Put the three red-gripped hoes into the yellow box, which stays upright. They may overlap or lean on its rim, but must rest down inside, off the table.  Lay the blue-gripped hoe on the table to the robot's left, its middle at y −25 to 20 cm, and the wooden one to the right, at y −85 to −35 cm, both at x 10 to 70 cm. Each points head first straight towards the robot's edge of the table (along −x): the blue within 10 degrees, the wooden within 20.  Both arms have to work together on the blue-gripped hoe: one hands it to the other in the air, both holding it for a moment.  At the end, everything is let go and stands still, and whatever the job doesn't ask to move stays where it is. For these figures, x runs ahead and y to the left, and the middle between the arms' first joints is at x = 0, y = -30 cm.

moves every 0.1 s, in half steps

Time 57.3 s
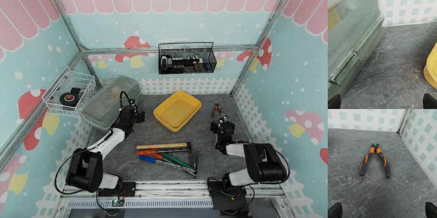C551 R596690381533536588594481472094 L448676392503553585600502495095

R487494494497494497500 L498500496497498497500
R475488489495488493500 L498498493493494496500
R452478476491478486500 L495494482484486491493
R431470469487468481500 L494488473478478486493
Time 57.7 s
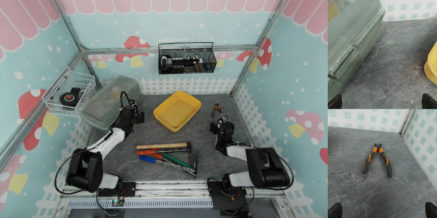C551 R592688379529536589595478478094 L448677391502558582600500497090

R443480474488474484500 L492480479484478488500
R443496468482472481494 L488480471481474486493
R437512463477470477494 L482484463475468483493
R444510467480474480500 L485480468478472486500
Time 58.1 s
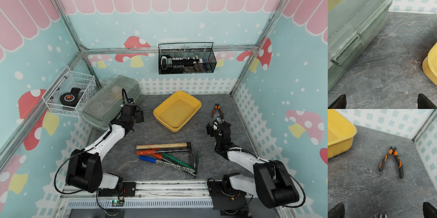C551 R581684375518539590595470494089 L447676387499566575599493508082

R441508464482472478493 L484478464476470484494
R438512461480472477493 L482486457471468485494
R447510466483476480500 L483490461474472487500
R445506465484476478492 L483492459472470486493
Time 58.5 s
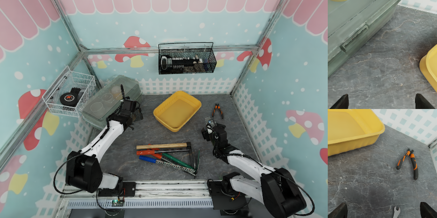C551 R570686369507545589592462512080 L446672383496574568597486521075

R444504464483474477492 L482500454467468486493
R450498472487478481500 L485502460470472489500
R447488472489476479493 L486500458468470488494
R443486471490476478493 L487502451465470485494
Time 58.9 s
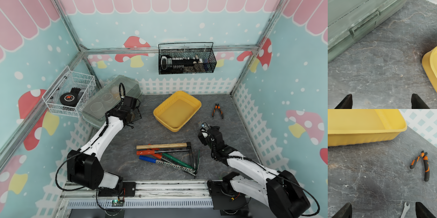C551 R561688364499553585585455529070 L445671379493582557592484535066

R449484476493478481500 L489500458469474486500
R447484475492478479493 L487498454468472485493
R446486471490476478493 L484498449465468482493
R452484476492480482500 L486500456469472486500
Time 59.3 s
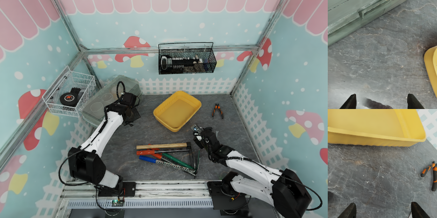C551 R550687358490558581575450544061 L445670374494589545586482548059

R446488474490478481493 L484498451468472485494
R444496469486476477493 L487500446464470484494
R452494476489480479500 L487498454467474486500
R447492472489476479493 L491500462475480492500
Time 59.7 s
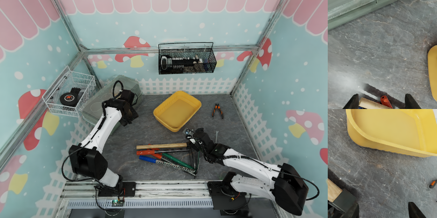C551 R540688354485564575563448558053 L444669370496594534578482560053

R444494469489474477493 L492502469483488495500
R450492475490478481500 L491502476489492498500
R446492471490476481492 L492500485492494501500
R443494468489474479492 L492498488494496500500
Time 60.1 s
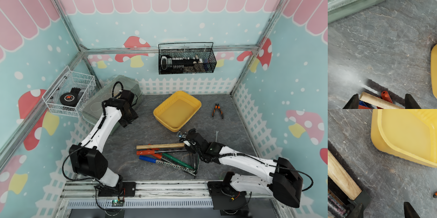C551 R531688349481570568550447569043 L444670368497595530576483562053

R449494473490476481500 L492498488494496500500
R443500471489474479500 L492498491494496500500
R440508465487470478500 L494496495
R446508468489474482500
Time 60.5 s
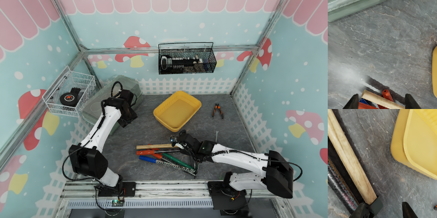C551 R521689344479576561534447578041 L443669367496596529575484564053

R448512468488472484500
R456514472488476484500
R452514473488474484500
R463510478491480489500
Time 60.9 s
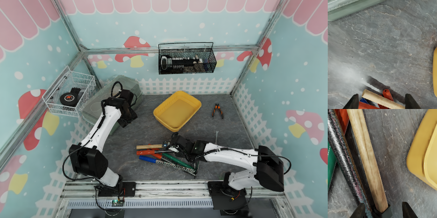C551 R514692340479581554520449584041 L443669367496596528575485564053

R478514486492482491500
R485516490494484492500
R485520492494484492500
R486518495494486492500
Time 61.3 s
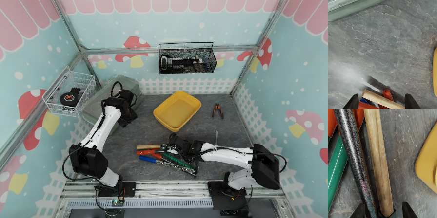C551 R513696338479584550513452587041 L443669367496596528575485564053

R486516495494486495500
R484512497496488496500
R483510498497488497500
R483512498497488497500
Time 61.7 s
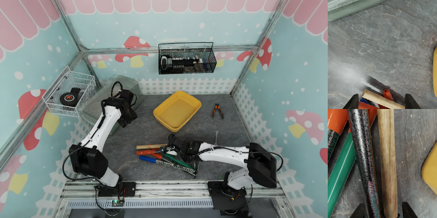C551 R512699337480586546506454589041 L443669367496596528575485564053

R486506501497492500500
R487502502499494501500
R489498501
R490498502
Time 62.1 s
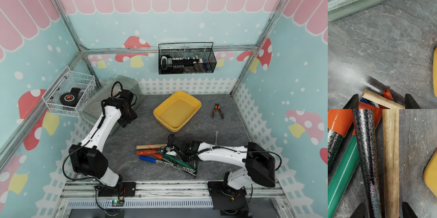C551 R512700337479587545504455589041 L443669367496596528575485564053

R492498501
R493498502
R493498502
R493496502
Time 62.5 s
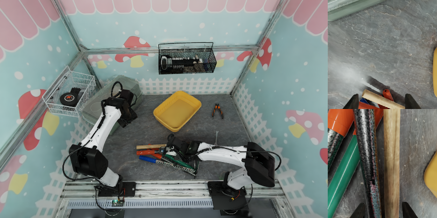C551 R511700337479587545503455589041 L443669367496596528575485564053

R495496503
R496494502
R499496501
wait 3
R504510496497500495500
R509520490495500490500
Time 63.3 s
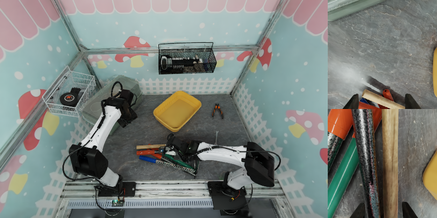C551 R511700337478587545503454589041 L443669367496596528575485564053

R513536488492500485500
R518548486490500481500
R518540489492500485500
R516534490492500488500
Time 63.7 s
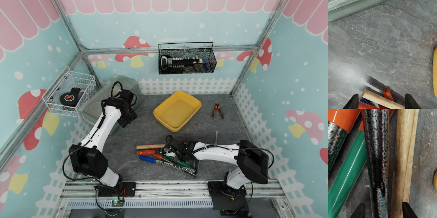C551 R512705336484589542501457591041 L443669367496596528575485564053

R514528491494500489500
R515532489492500488500
R515532489492500488500
R515528489494500489500
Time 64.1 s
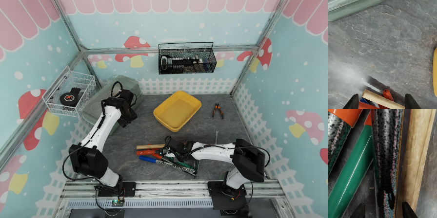C551 R513709336487591540499459591041 L443669367496596528575485564053

R515524489494500489500
R515526489494500489500
R515526489494500489500
R514520491495500490500
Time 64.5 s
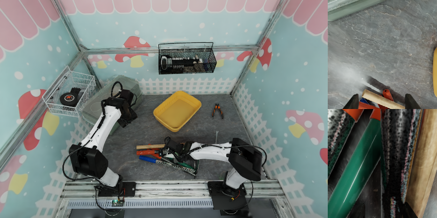C551 R513711336490592539498461592041 L443669367496596528575485564053

R512514492497500492500
R512512492495500493500
R514512491495500493500
R512512489495500493500
R512512489495500493500
R514512491495500493500
R514510491497500495500
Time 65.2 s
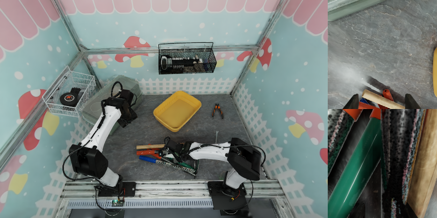C551 R513712336491592539497461592041 L443669367496596528575485564053

R511508491497500495500
R511508491497500495500
R511508494
R510508495
R508506494
R507506495
R504504496
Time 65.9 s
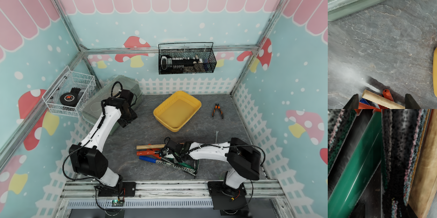C551 R514712335492592538497462592041 L443669367496596528575485564053

R504504496
R503502497
R503502497
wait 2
R501502499499500501460
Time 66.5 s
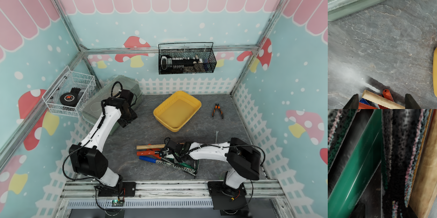C551 R515712336493592539498461592031 L443669367496596528575485564053

R500500497499500501460
R499504492496498499480
R501502493496496499479
R501502493496496499479
R500488500
R499472507
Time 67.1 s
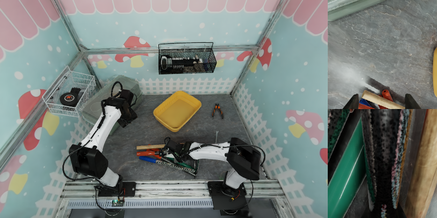C551 R515712336493592538499461592022 L443669367496596528575485564053

R501440508
R498408511
R494368516506498502490
R485332526513502509490
